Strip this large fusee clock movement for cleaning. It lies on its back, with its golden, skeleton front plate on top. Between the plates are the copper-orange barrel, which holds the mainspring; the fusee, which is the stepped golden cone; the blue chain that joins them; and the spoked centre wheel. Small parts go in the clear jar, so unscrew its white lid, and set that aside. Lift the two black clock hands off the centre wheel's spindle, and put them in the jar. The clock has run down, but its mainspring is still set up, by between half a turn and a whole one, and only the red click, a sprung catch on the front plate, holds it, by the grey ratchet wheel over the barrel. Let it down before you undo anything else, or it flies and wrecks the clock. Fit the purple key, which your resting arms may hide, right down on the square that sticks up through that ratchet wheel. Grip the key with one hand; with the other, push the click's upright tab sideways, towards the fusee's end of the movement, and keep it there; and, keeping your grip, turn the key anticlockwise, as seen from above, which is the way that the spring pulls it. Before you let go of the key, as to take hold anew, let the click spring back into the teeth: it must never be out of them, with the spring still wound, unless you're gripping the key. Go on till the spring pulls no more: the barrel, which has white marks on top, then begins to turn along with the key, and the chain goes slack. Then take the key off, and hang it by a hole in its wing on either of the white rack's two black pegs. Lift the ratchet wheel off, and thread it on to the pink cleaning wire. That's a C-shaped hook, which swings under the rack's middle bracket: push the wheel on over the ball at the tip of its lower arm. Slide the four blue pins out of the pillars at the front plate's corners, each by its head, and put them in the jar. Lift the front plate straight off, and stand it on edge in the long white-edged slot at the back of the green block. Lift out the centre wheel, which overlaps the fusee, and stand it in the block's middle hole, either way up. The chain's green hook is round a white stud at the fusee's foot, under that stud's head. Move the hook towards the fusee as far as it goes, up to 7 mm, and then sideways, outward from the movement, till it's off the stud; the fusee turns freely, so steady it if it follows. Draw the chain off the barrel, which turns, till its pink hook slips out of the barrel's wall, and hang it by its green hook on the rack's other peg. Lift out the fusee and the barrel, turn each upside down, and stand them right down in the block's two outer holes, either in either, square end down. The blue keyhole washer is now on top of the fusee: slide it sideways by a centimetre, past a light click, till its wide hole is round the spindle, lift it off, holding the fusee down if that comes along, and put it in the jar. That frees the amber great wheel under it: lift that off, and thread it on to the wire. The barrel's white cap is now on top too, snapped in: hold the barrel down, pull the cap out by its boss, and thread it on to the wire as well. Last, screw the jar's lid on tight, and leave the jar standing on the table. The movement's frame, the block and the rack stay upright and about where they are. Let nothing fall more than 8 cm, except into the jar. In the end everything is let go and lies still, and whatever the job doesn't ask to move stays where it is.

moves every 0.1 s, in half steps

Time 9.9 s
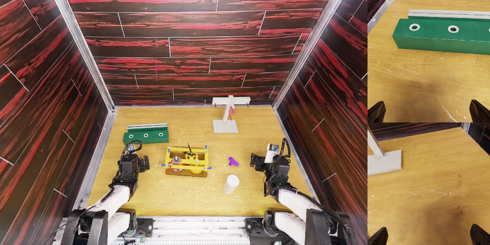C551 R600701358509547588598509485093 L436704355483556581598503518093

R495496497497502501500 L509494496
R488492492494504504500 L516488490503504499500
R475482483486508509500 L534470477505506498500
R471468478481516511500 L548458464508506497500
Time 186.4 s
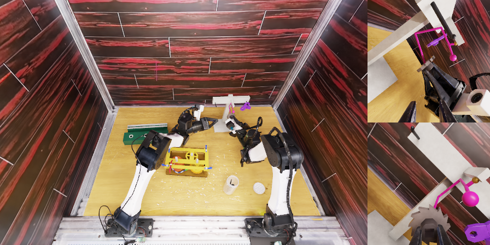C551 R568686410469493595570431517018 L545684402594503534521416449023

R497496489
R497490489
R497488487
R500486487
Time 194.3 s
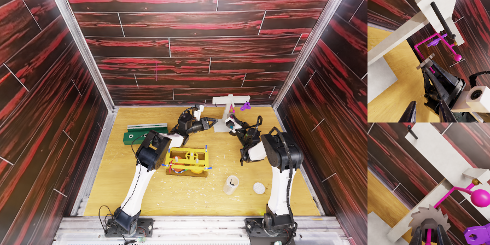C551 R568686412470493595570430517018 L545684402594503534521416449023

R497506519
R498504513
R500504513
R499504515
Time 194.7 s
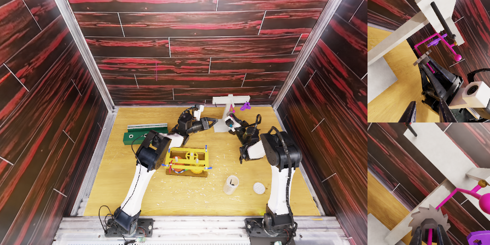C551 R568686414470493595570430517018 L545684402594503534521416449023

R500504513
R501506512
R502506510
R500504509
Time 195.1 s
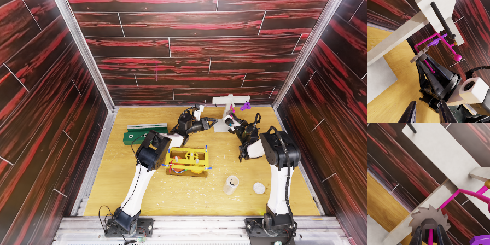C551 R567687416470493595570431517018 L545684402594503534521416449023

R501504507
R500502504
R500502504
hold
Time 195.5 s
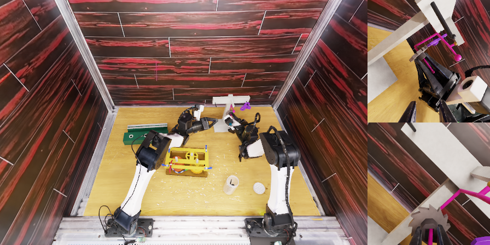C551 R567687416470493595570431517018 L545684402594503534521416449023

hold
hold
hold
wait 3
R500500500500500500521 L492500498498498504500
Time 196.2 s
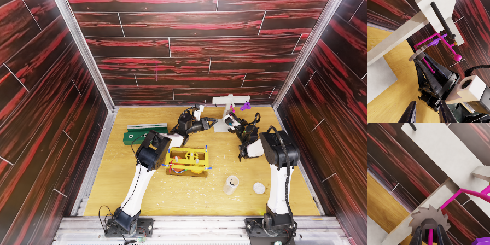C551 R567687417470493595570431517019 L545684402594503534521416449023

R501500498500500500521 L484500496499496506500
R500500496500500500518 L467500485496492516500
R499500493 L452496475493490526500
R497498483 L434486466495486536500
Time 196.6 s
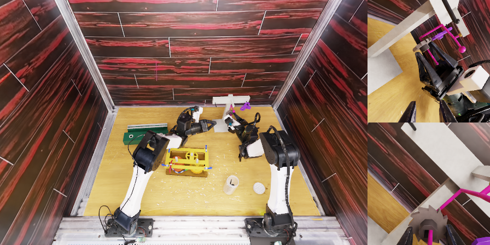C551 R567687417470493595570431517038 L542686398593511535528417452023

R497494471 L422482464496482543500
R497488453 L411496463493480548500
R497472440 L406516463491478554500
R500444430508500502500 L403536461486478558500
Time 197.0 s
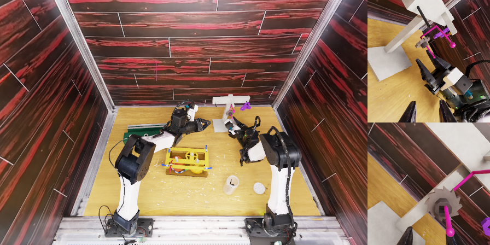C551 R568692410470500595569431522038 L531678392586528543547425453023

R501426424514500503500 L401548456482478561500
R497426427514500503500 L398550454481478560500
R495436430513500502500 L395550451481478560500
R495450448511500501500 L394550448481478560500
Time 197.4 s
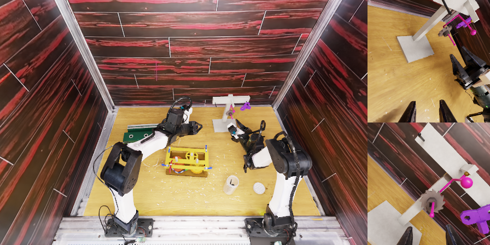C551 R569686400469498595569431521038 L519679386572549549569438462023

R496458460511500501500 L396552444482478561500
R497466476510502503500 L395556442482478561500
R496472482508502502500 L393558441482478561500
R496470487508502502500 L391560440481478560500
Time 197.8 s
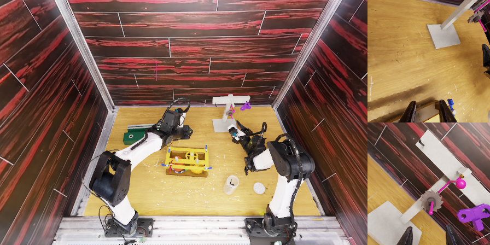C551 R569685398469497595569431521038 L505681380552567553585456472023

R497470487508502502500 L392558438481478560500
R497470487508502502500 L420550450483484545500
R497470487508502502500 L426548451484486544500
R498472490508502502500 L430548453486488540500
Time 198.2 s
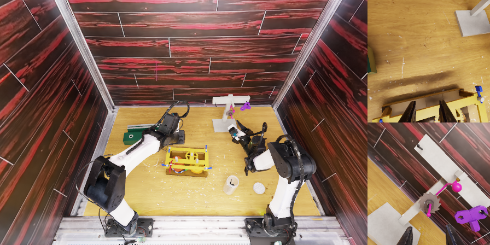C551 R568682397469495595570431519038 L495686374533578553594474481023

R501482494 L431546451487488538500
R502494496 L444534460489490530500
L452528466491492527500
L456528468492492525500
